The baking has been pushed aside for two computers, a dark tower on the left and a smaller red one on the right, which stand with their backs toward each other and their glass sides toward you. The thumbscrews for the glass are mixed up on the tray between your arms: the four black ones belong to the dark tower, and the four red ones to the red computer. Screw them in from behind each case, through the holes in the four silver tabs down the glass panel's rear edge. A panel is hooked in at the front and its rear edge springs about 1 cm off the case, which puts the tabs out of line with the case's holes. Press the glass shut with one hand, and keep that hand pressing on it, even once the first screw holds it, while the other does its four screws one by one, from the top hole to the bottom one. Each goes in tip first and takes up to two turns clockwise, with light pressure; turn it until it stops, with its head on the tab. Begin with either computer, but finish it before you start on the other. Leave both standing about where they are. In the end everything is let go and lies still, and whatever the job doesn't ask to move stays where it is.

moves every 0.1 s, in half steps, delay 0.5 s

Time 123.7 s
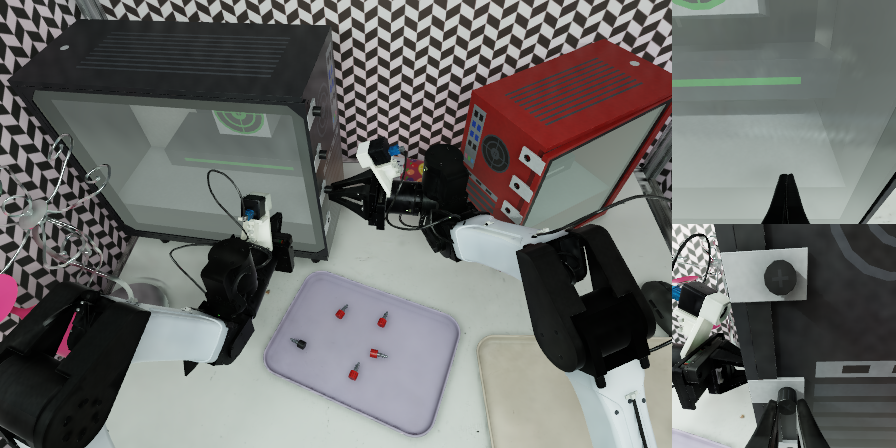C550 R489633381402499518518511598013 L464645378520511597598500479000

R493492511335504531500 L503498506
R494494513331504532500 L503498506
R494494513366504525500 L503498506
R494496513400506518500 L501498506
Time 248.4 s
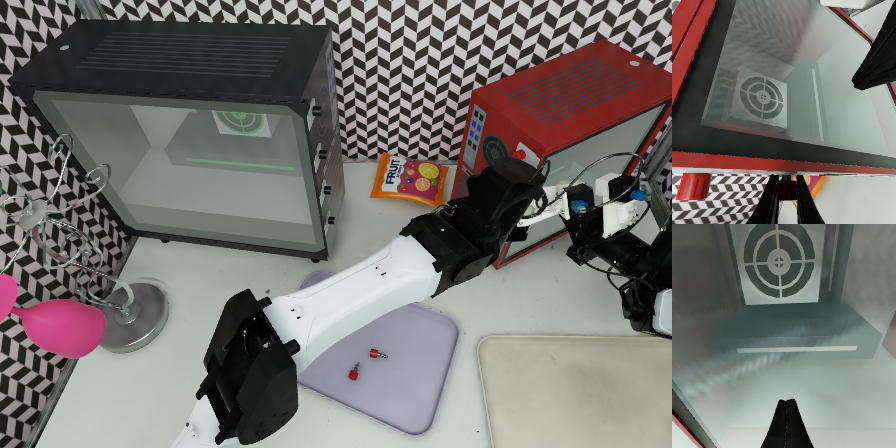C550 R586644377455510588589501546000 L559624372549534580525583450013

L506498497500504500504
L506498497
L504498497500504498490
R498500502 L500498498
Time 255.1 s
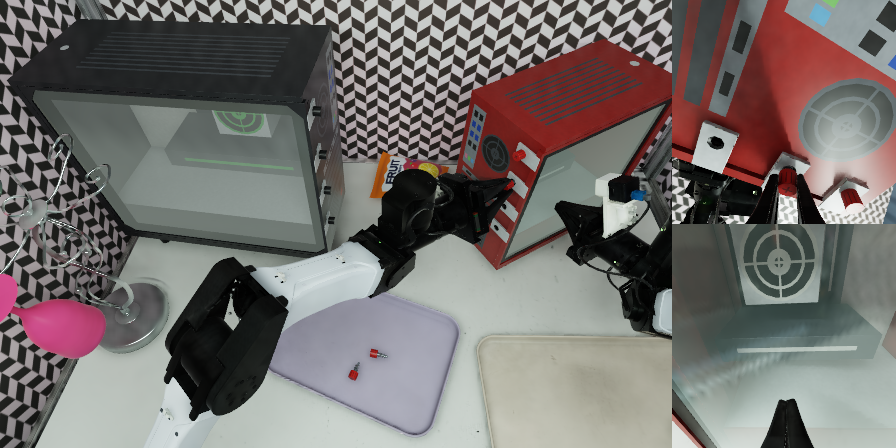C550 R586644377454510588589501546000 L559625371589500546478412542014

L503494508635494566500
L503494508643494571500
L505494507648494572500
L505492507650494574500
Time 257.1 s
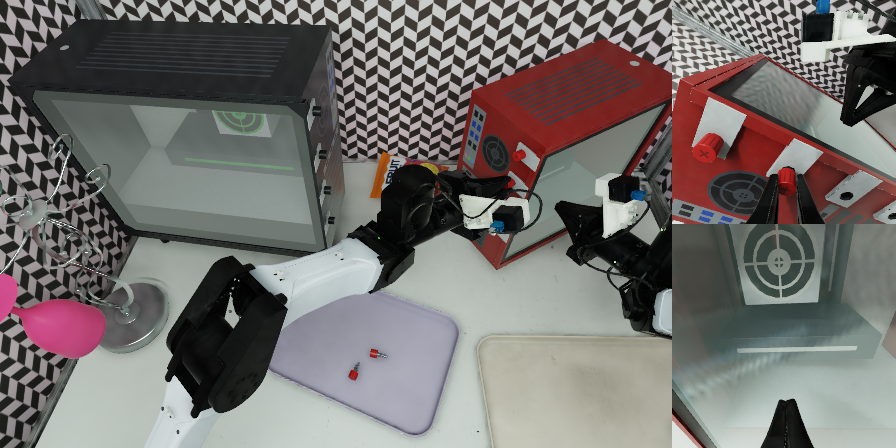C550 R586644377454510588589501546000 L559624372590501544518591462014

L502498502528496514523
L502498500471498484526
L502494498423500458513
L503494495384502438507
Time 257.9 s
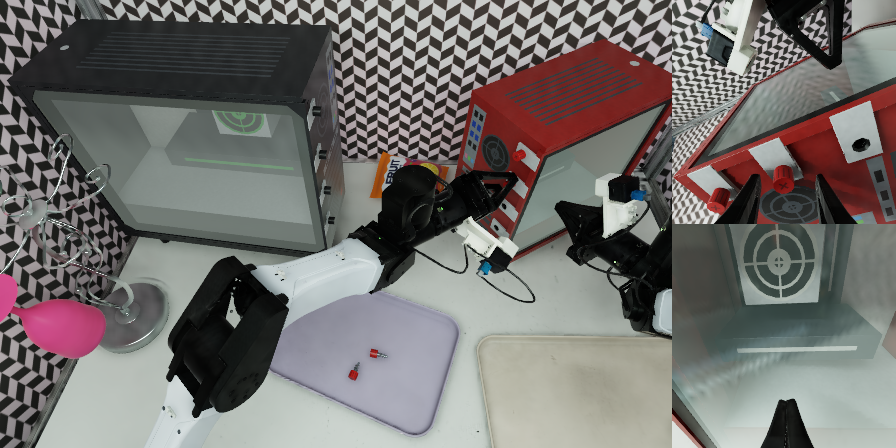C550 R586644377454510588589501546000 L559624373589501545482592534044

L503494494343504417500
L503494495343504417500
L503494494343504417500
L503494494343504417500
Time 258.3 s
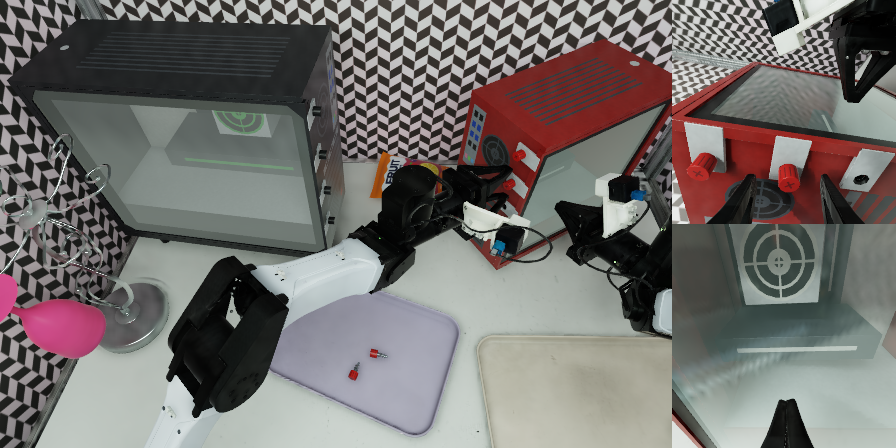C550 R586644377454510588589501546000 L559624373589501545512596475048

L503494494343504417500
L503494494343504417500
L503494494343504417500
L503494494343504417500
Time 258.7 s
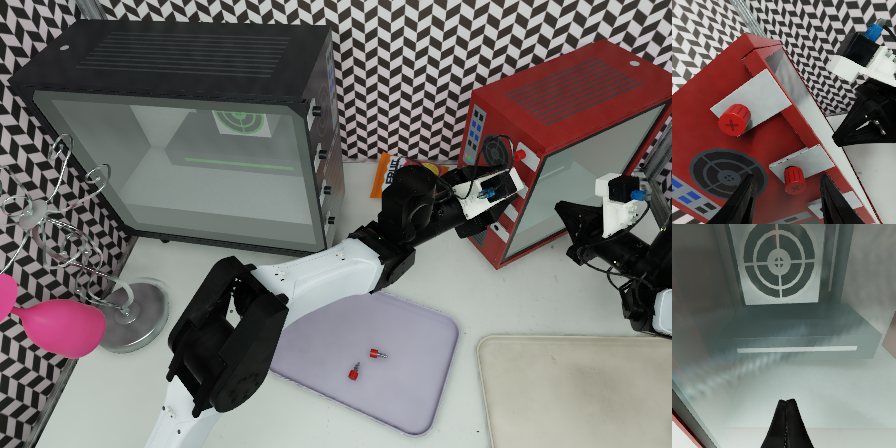C550 R586644377454510588589501546000 L558625373589500546541545421048

L503494494345504417500
L503494494345504419500
L503494494345504419500
L503494494345504417490
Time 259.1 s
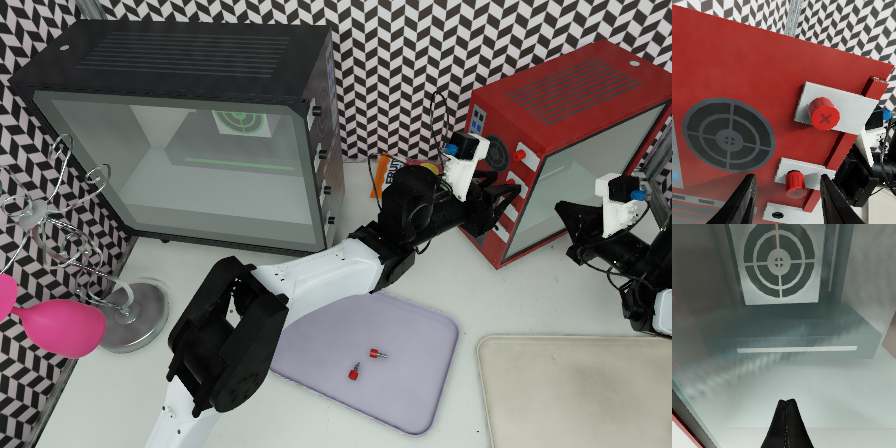C550 R586644377454510588589501546000 L558625373589500546543464417048

R500500502 L503494494345504417490
L503494494386504439495
L503494494430502461500
L503494494463502479500
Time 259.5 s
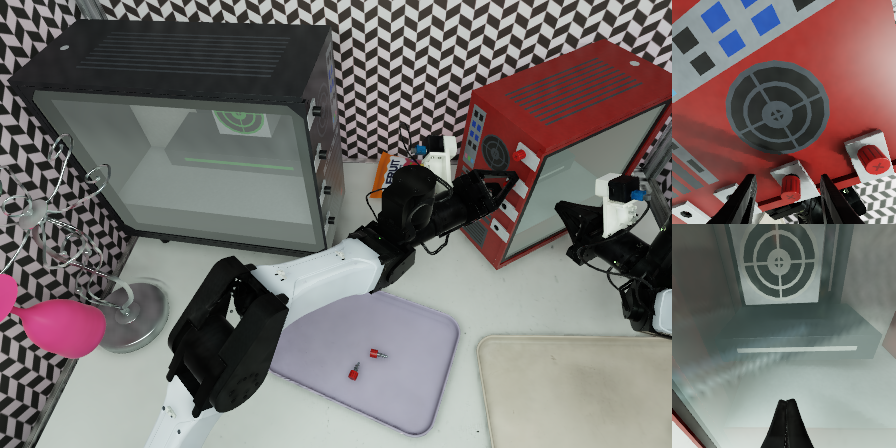C550 R586644377454510588589501546000 L559625373588500547517407468048

L503494494480502489500
L503494494489502493500
L503494494493502495500
L503494494
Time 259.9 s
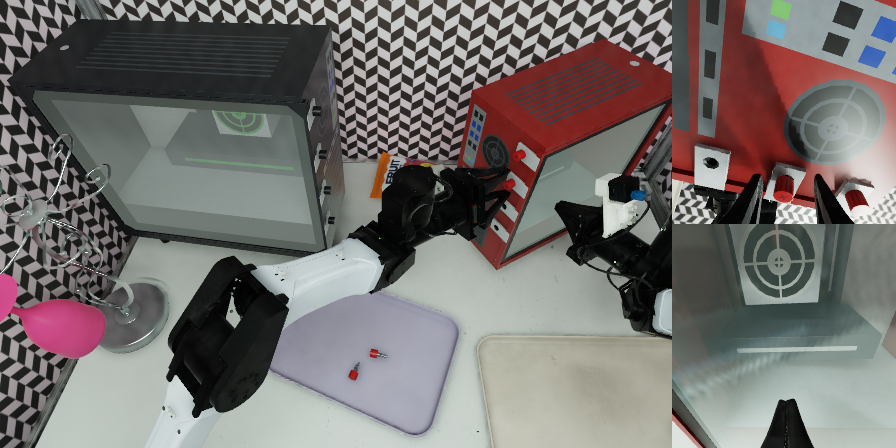C550 R586644377454510588589501546000 L559625373588501547484406531039

L503496494
L501494496
L500496498
L498496500
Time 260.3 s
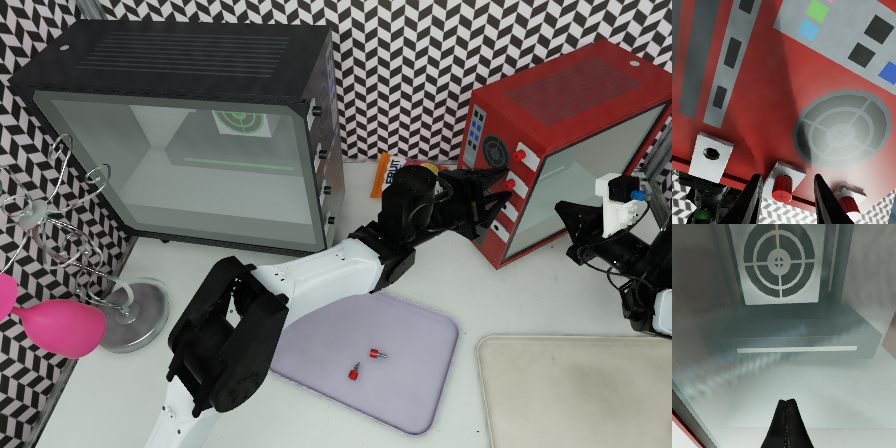C550 R586644377454510588589501546000 L559625373588501547479411541039

L498496500
L498496500
hold
hold
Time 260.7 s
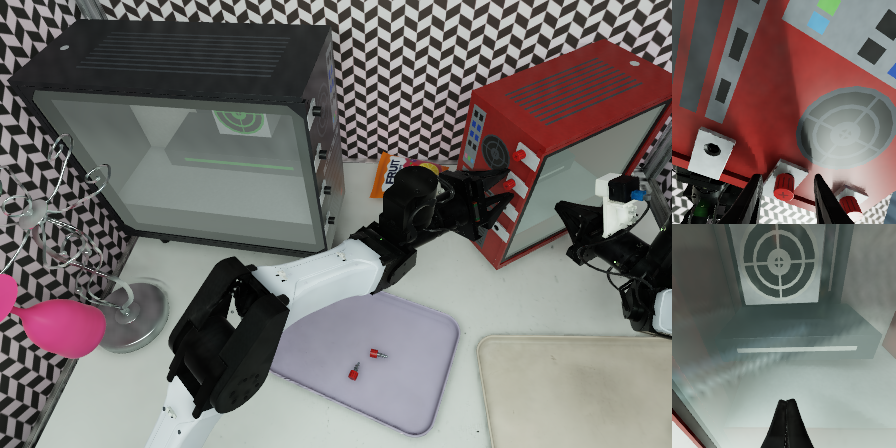C550 R586644377454510588589501546000 L559625372589501547478412543039

hold
L500498500502500500468
R498500502 L500498500500500500468
L500500502500500502485
L502498502500500500493
L502498502542498522493
L502498502583498543493
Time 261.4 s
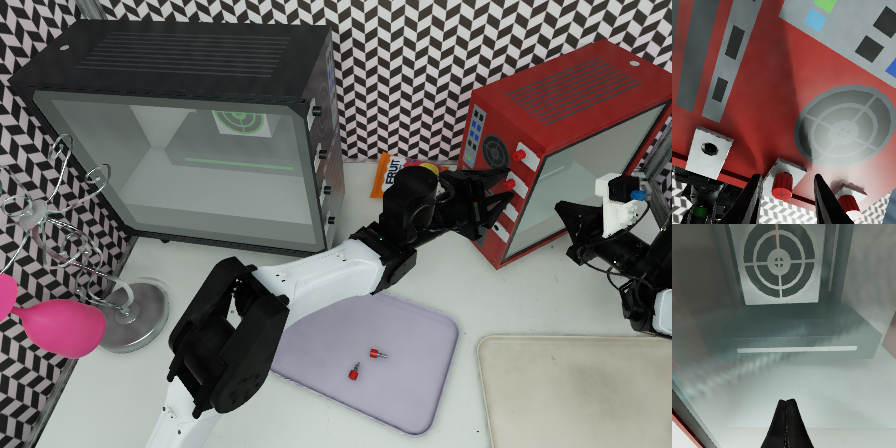C550 R586644377454510588589501546000 L559624372589500547478412542030

L502498502616496560490
L502498502635496570490
L502500502644496575490
L502500502648496578490
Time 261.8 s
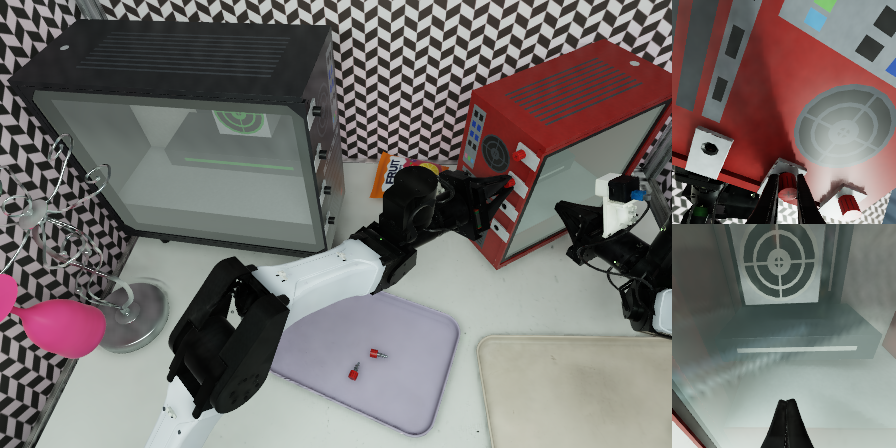C550 R586644377454510588589501546000 L559624372589500546478411541014

L502500502650496578490
L501500504651496580490
L501500504650496578490
L499500504650496578490
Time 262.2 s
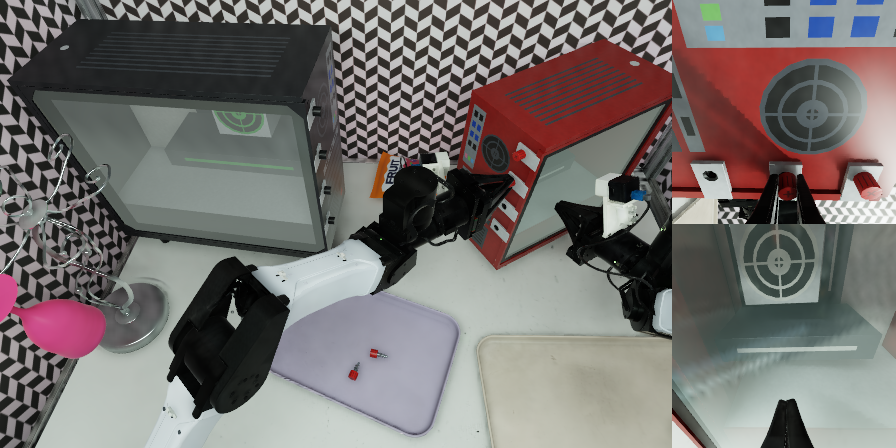C550 R586644377454510588589501546000 L559624372589499546503400493014

L499500504650496578490
L501500504653496579490
L501500504657496581490
L501500504657496581490
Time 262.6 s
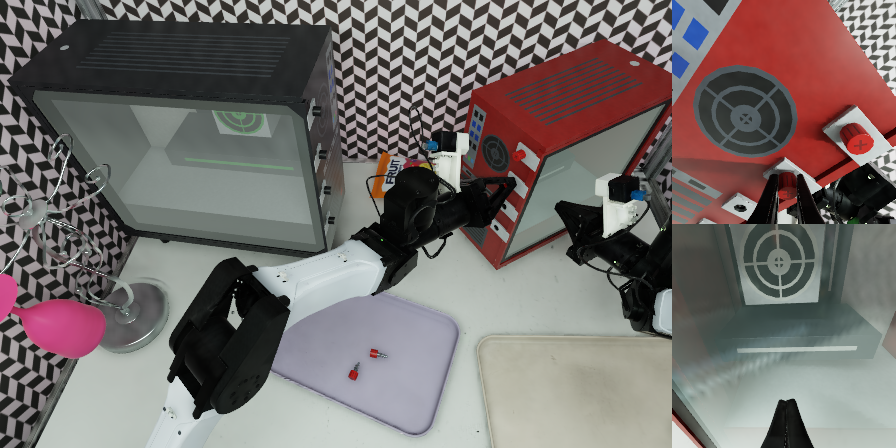C550 R586644377454510588589501546000 L559624372589499546535436431014

L501498504657496581490
L501500504661496584490
L499498504666496586490
L499498504674496591490
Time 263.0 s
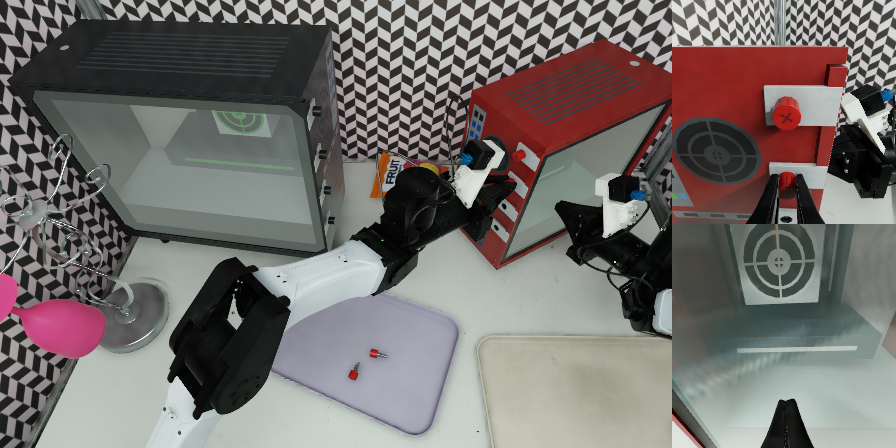C550 R586644377454510588589501546000 L559624372589499546546508411013

L499498504683494593490
L499498504687494597490
L499498506661494582490
L497498508637494570490
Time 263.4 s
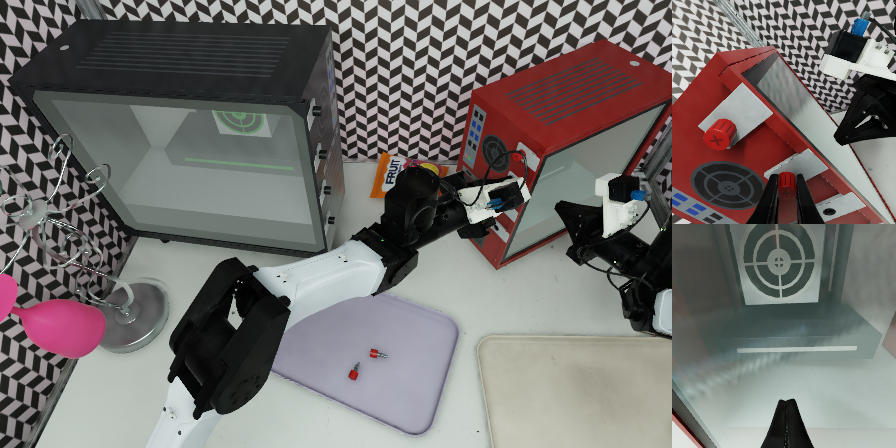C550 R586644377454510588589501546000 L559624372589500545533570437013

L495496509600494551523
R500500500 L495496509565496531524
L495494507539496519518
L497496506519498509500
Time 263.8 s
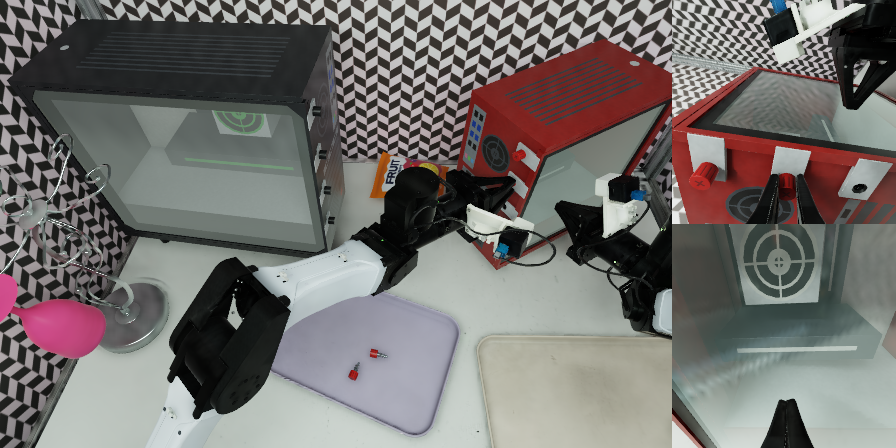C550 R586644377454510588589501546000 L560624372590500544504600491014

L497496506508498503500
L497496506
L497498505
L499498504
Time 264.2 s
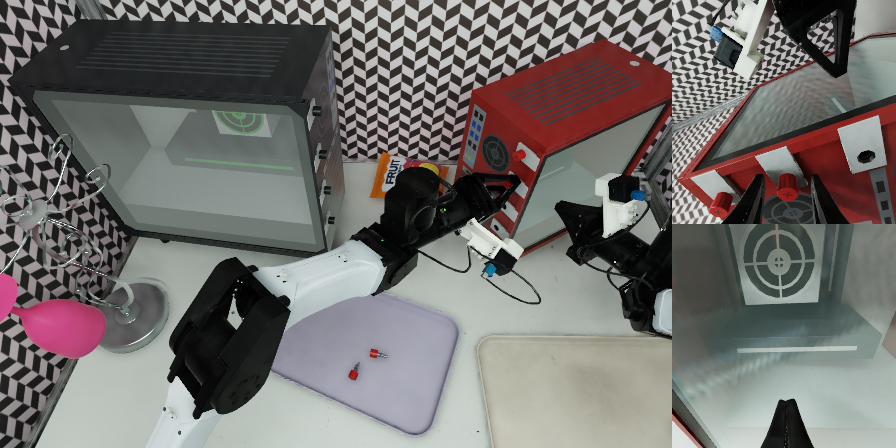C550 R586644377454510588589501546000 L560624371590501544481591537035

hold
R498500502 L498500502456500478508
L498500500415502457508
L498500500380502438500
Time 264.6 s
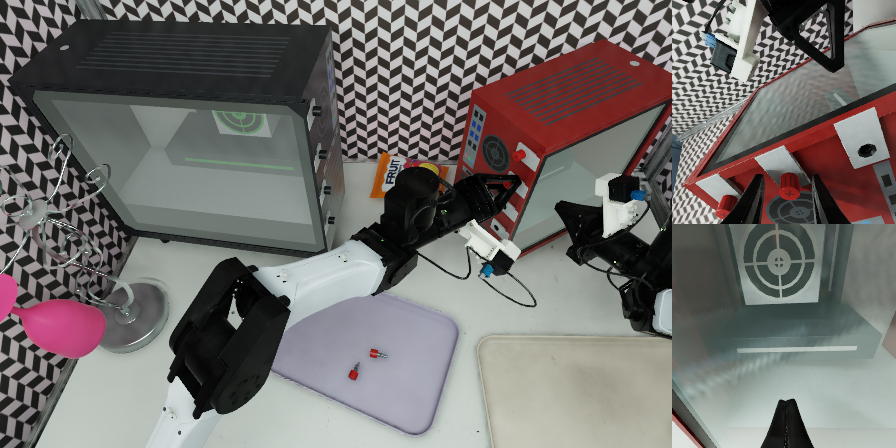C550 R586644377454510588589501546000 L560624371590500544479588542036

L498500498361504429500
L478502489379494444494
L458504478402486463494
L438506462426480478500
L425494454441478484500
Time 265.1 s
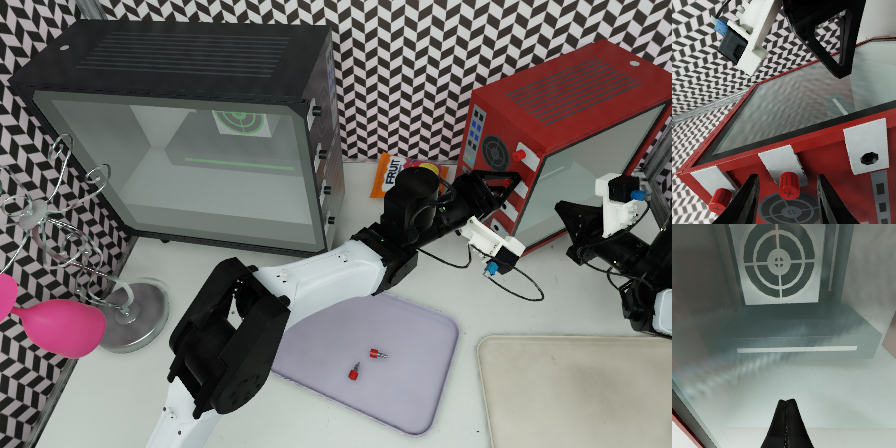C550 R586644377454510588589501546000 L560624372589500545488596524043

L439492456456480488500
L445502451460480487500
L444514447460480489500
L449518451464482491500
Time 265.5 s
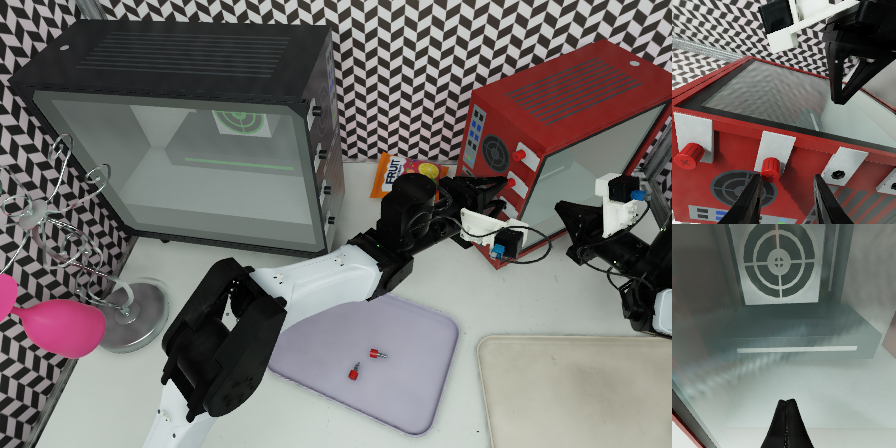C550 R586644377454510588589501546000 L556627371587505548511595470038

L447512451464480489500
L444510449464478487500
L447512451468478488500
L446516449466478489500
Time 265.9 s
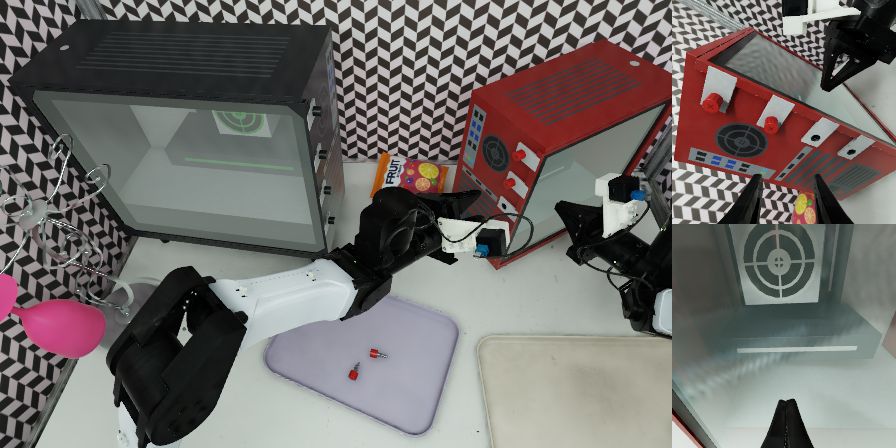C550 R586644377454510588589501546000 L545629364582513556519585452038

L444522447466476487500
L447524451468478488500
L444524449466476489500
L442526448466474487500
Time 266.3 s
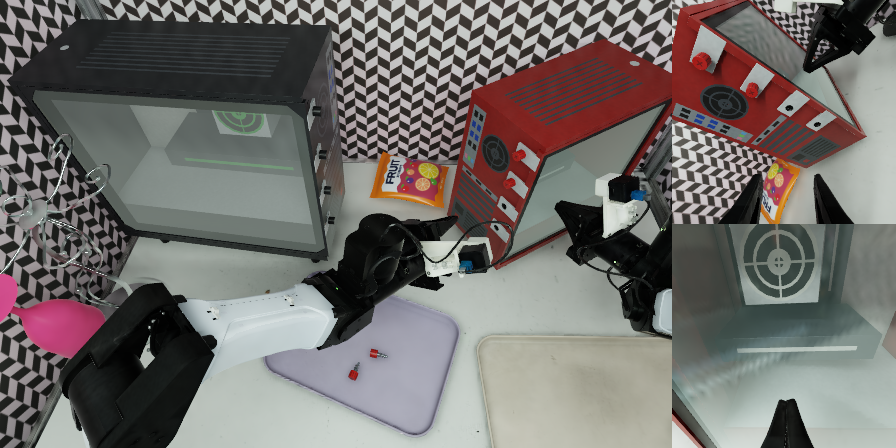C550 R586644377454510588589501546000 L537634356576521561526576440038

L445524451468476488500
L442528450468474488500
L440532450466472487500
L445534451470474488500
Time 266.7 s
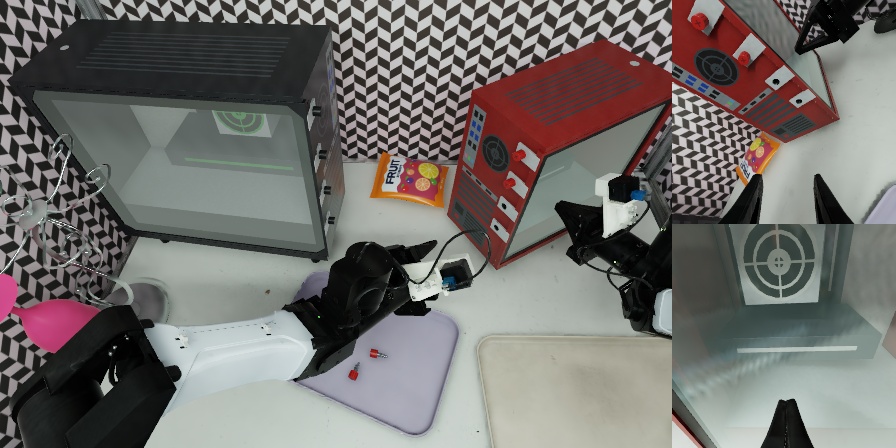C550 R586644377454510588589501546000 L529638348571528565536565433038

L442536450468472488500
L438538448468470486500
L443536452470472488500
L438538450470470488500
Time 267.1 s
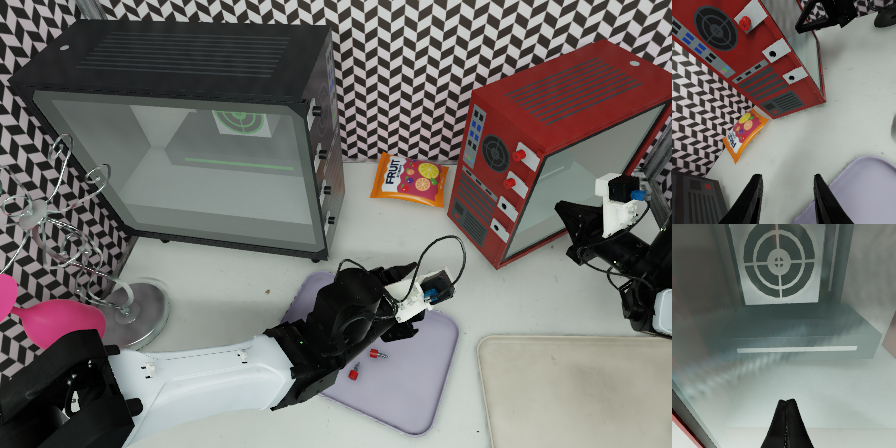C550 R586644377454510588589501546000 L521642341565534568546554430038

L436542450470468486500
L439542454472470488500
L437546452472468488500
L436548450470466488500
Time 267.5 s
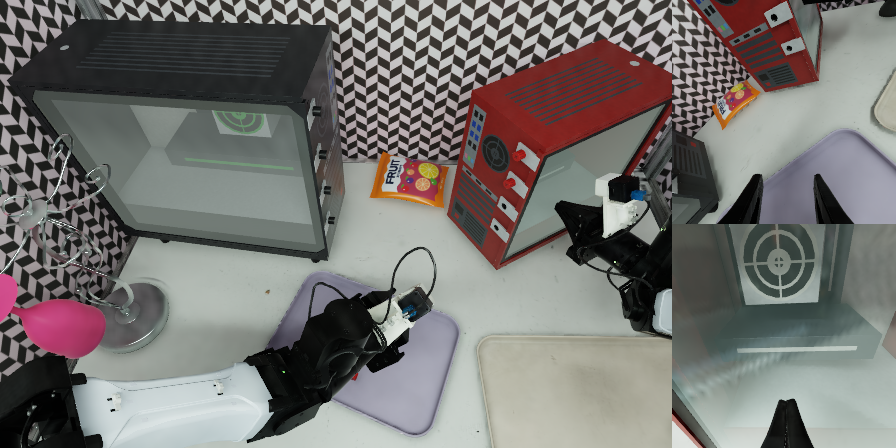C550 R586644377454510588589501546000 L513647333558540571557541429038

L439546454472470490500
L440552458472468490500
L443552466474468489500
L447554467477470491500
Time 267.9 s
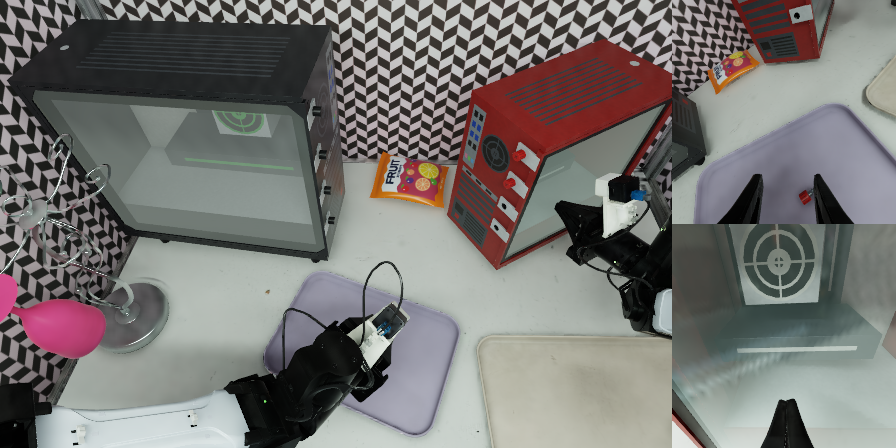C550 R586644377454510588589501546000 L505652325552546572568529433038

L458542476483476492500
L468536486483476492500
L477534495485476492500
L481536497483476494500
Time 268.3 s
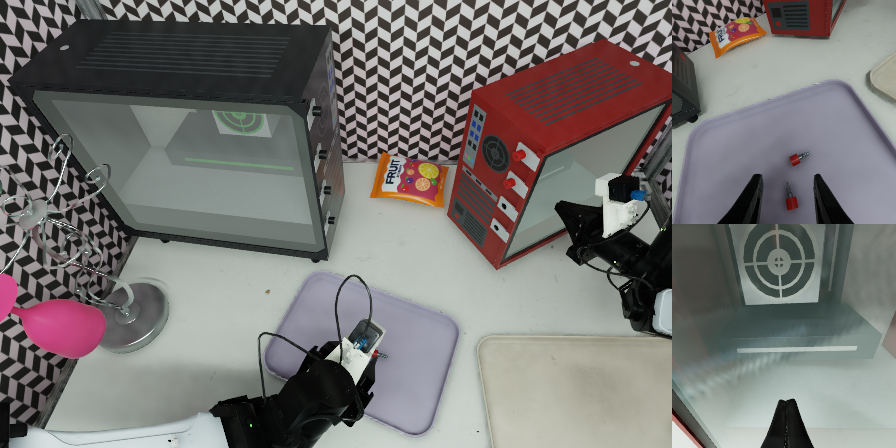C550 R586644377454510588589501546000 L499658319545552572578516440038

L484540498483478496500
L486534498486482498500
L490520499492486497500
L492516503494490499500
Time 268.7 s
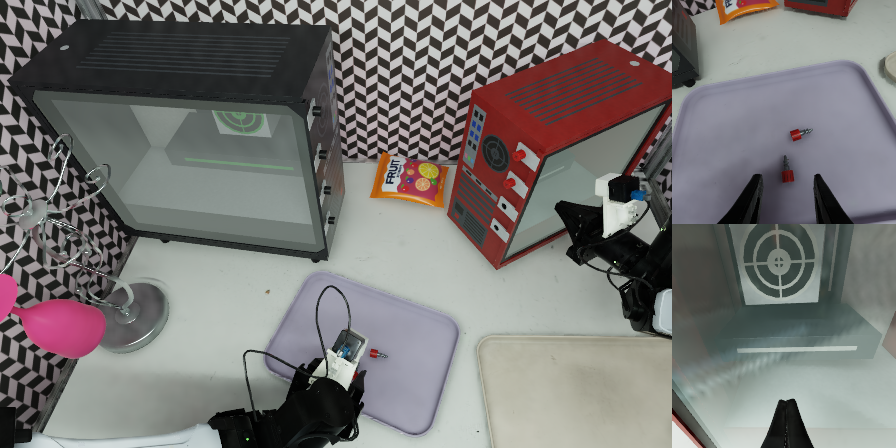C550 R586644377454510588589501546000 L494663316540556572585507447038

R500500502 L495518507496492501500
L497522508498494502500
L501514506
L499506506
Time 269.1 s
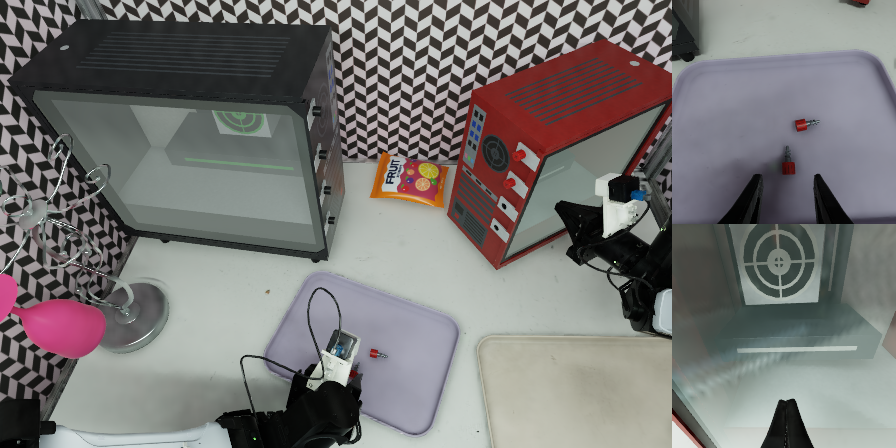C550 R586644377454510588589501546000 L493668315536560571589501455038

L499500504
L497500505
L497502505
L495502505
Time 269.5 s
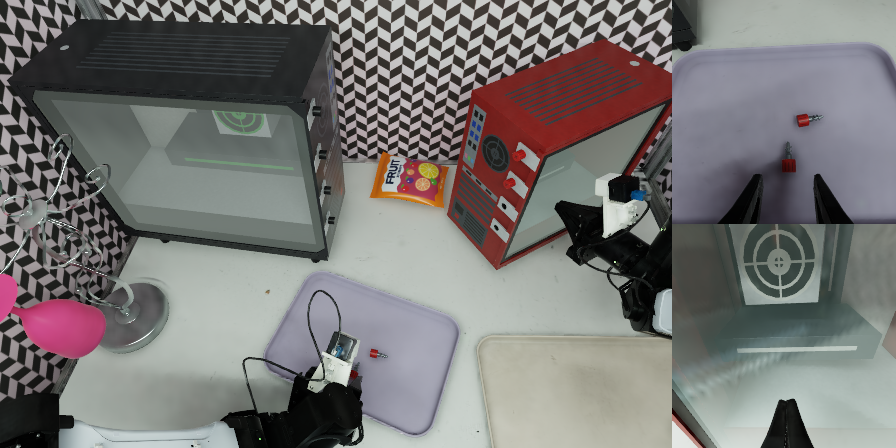C550 R586644377454510588589501546000 L493671315534562571590501456038

L496502503
L496502503
hold
hold
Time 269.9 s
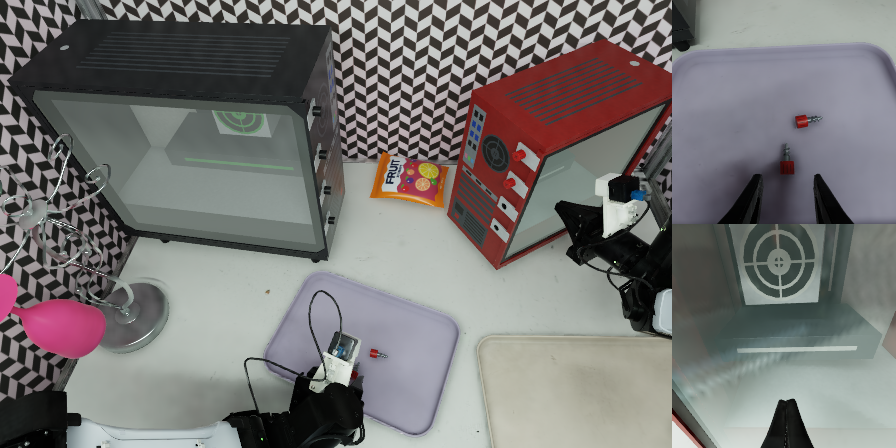C550 R586644377454510588589501546000 L493671315535561571590500456038

hold
hold
hold
hold
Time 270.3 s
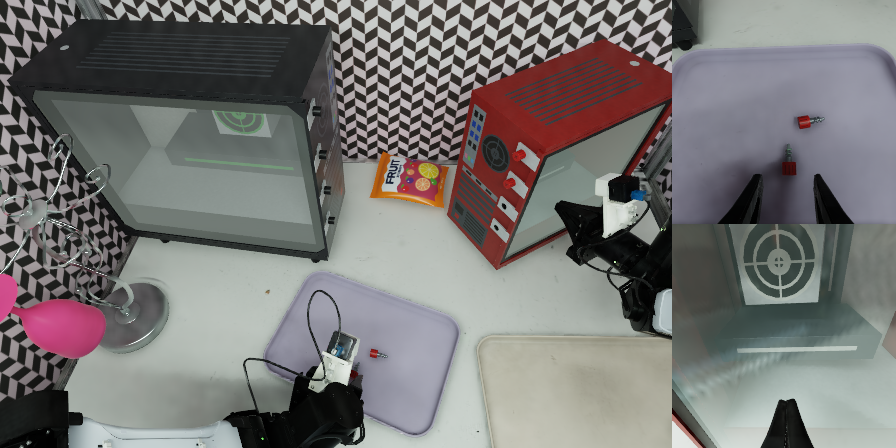C550 R586644377454510588589501546000 L493671316534561572590500457038

hold
hold
hold
L503510506
L508518511
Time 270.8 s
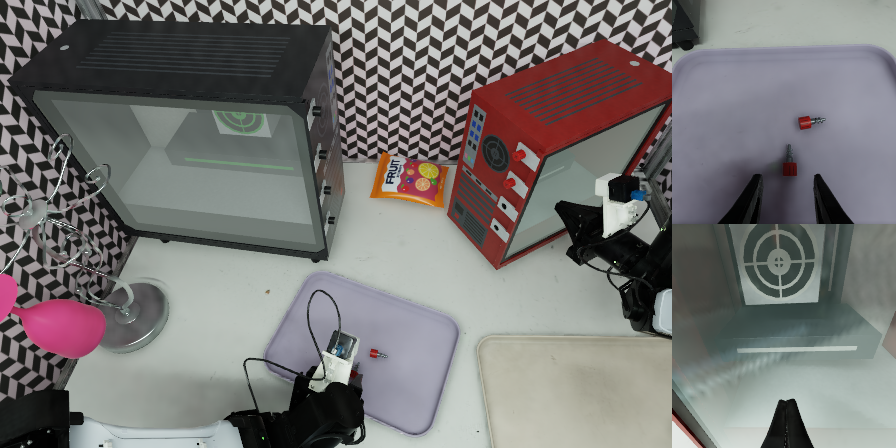C550 R586644377454510588589501546000 L493671316533561572591500458038

L510524515
L516518514
L520508511503504494500
L519504507503504494500
L519504505503504494500
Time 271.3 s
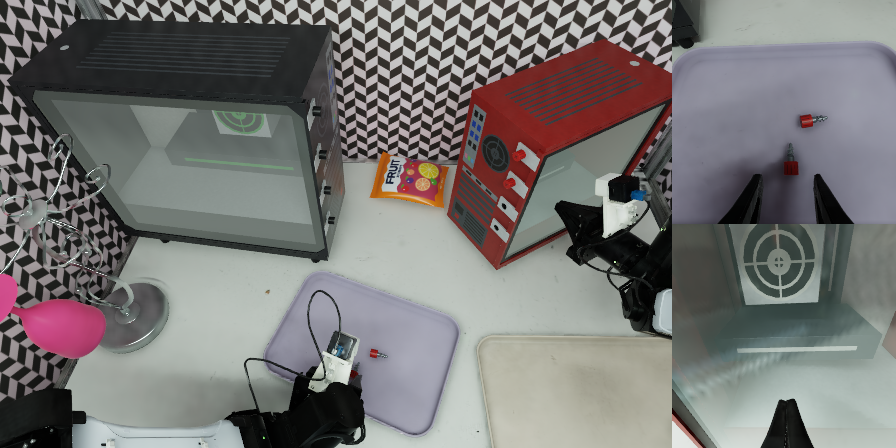C550 R586644377454510588589501546000 L492673316532562571591501458038

L517506504501506494500
L515508504501506494500
L512506502501506496500
L512508500501506496500
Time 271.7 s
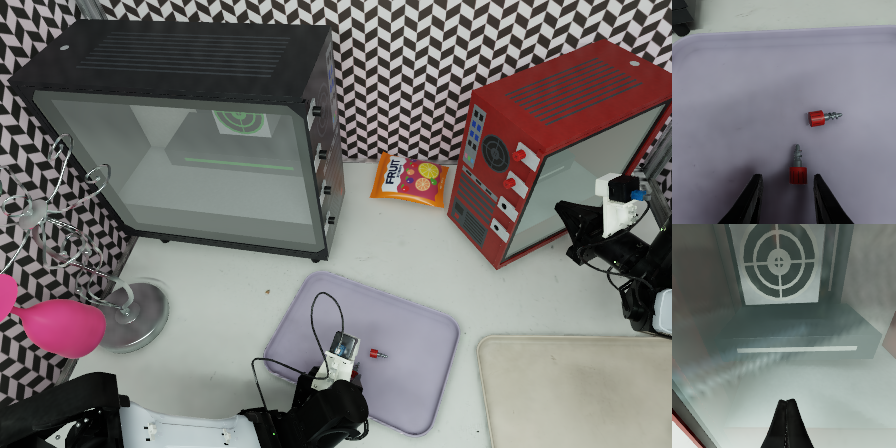C550 R586644377454510588589501546000 L492677318530563572592503460038

L510504499502506498500
L508502499502506498500
L508498497502506498500
L506500497
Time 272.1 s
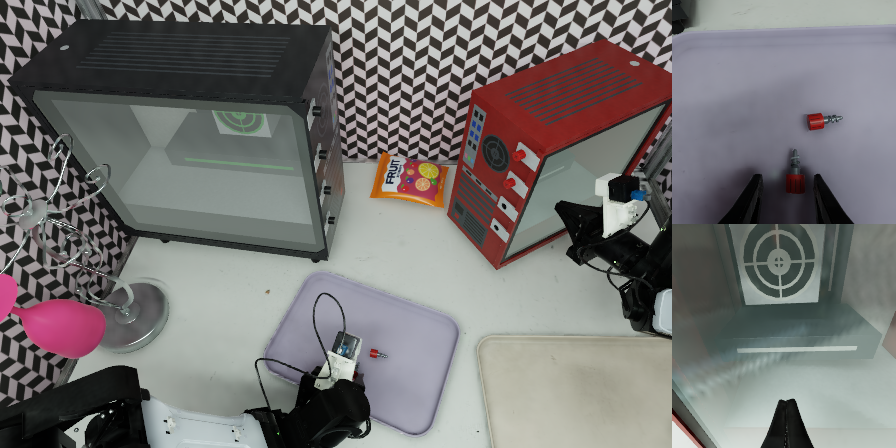C550 R586644377454510588589501546000 L493679319530562572592501460038

L503502495
L503502495
L501502496
L499504494
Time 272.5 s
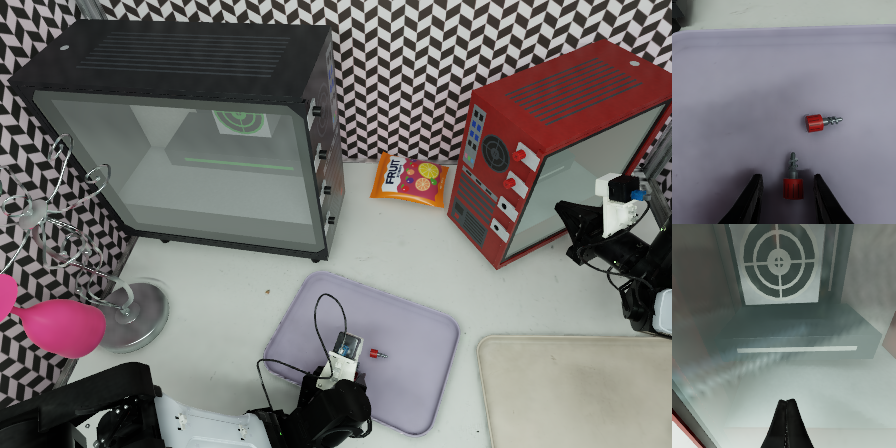C550 R586644377454510588589501546000 L494680319531562572592501460038

L495506495
L495506497
L495504497
hold
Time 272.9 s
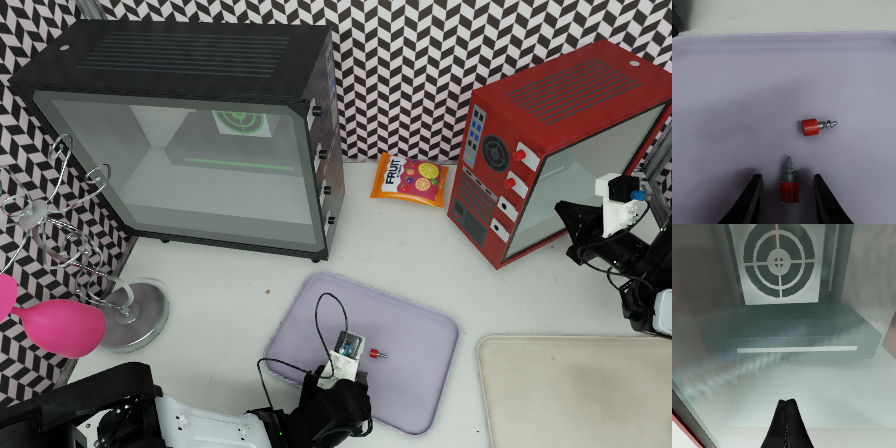C550 R586644377454510588589501546000 L495679319532561572591500459038

hold
L498500500500498500470
L500500500500498500470
L500500500500498500486
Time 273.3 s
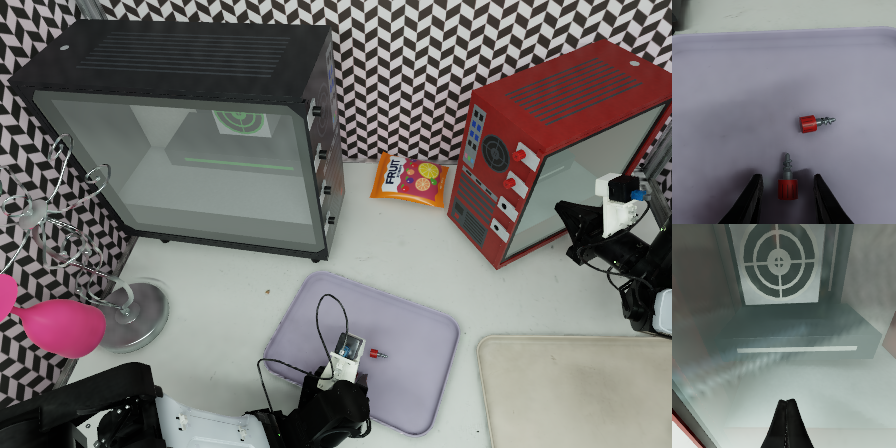C550 R586644377454510588589501546000 L495680319533561572591500458038

hold
hold
hold
L498500502500498500504
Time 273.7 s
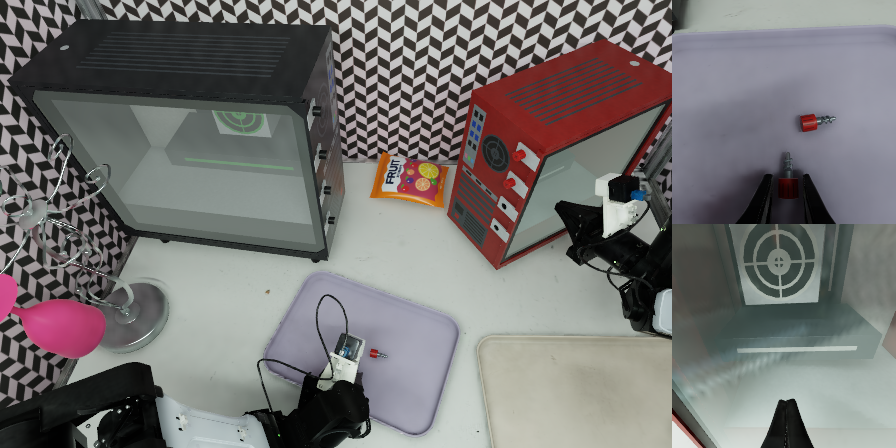C550 R586644377454510588589501546000 L495680319533561572591501458018

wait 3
L498480498
L497460494
L508434501503508506500
L524410515509516509490
L531416518511518509490
L540430527512520512504
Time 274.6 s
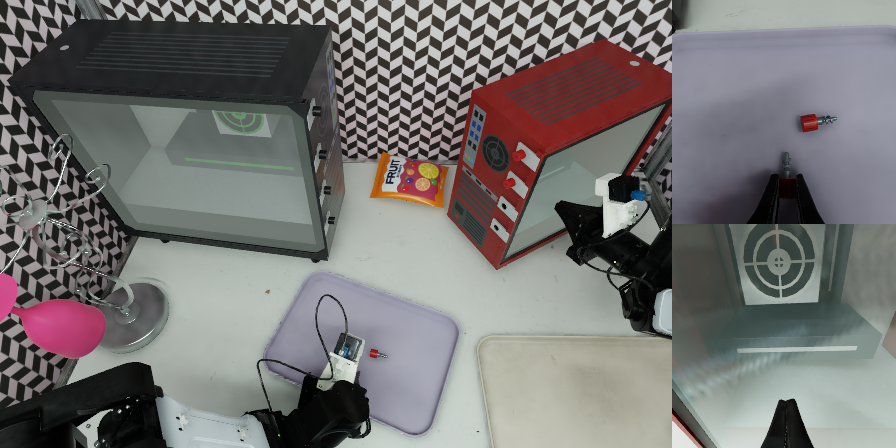C550 R586644377454510588589501546000 L494680319533561572591501458013

L545446532510522515500
L555442545510524515500
L548454538508522511490
L550462537508522513490
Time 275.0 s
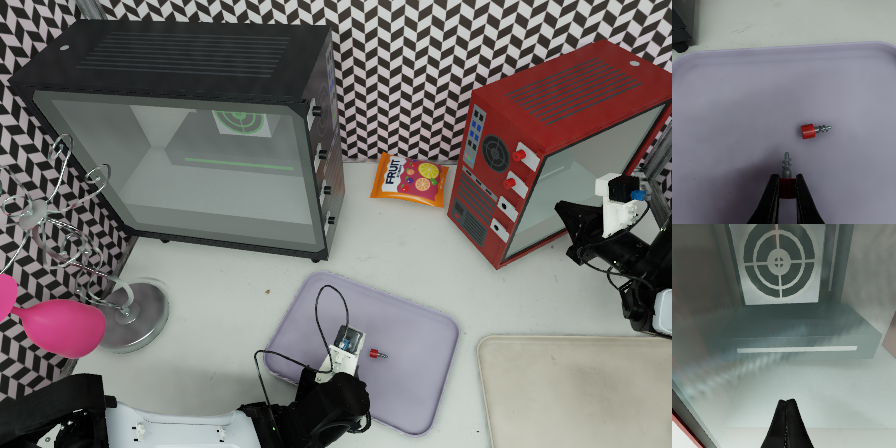C550 R586644377454510588589501546000 L495672320533561572590503457013

L554466539508524515504
L565458547510526517500
L556460539510522511500
L556458539510522511490
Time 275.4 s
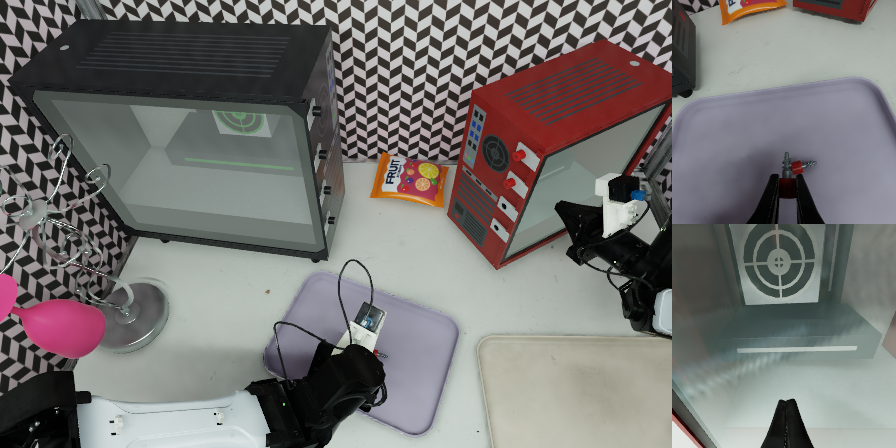C550 R586644377454510588589501546000 L502663326535559573586510451013

L558462542510524513490
L568458553512524512504
L554462541511522509500
L554462539511522509500
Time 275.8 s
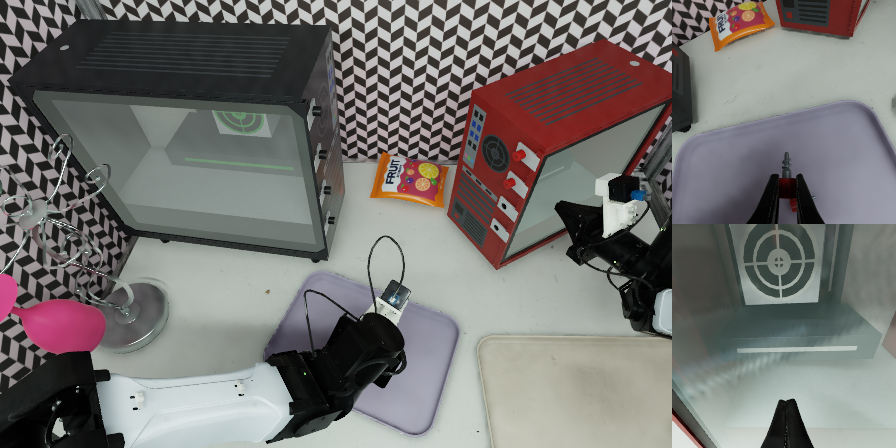C550 R586644377454510588589501546000 L509658333536558573581518445013

L556460543512524510490
L570454555512524512490
L556458543511520509504
L554460541511522509500
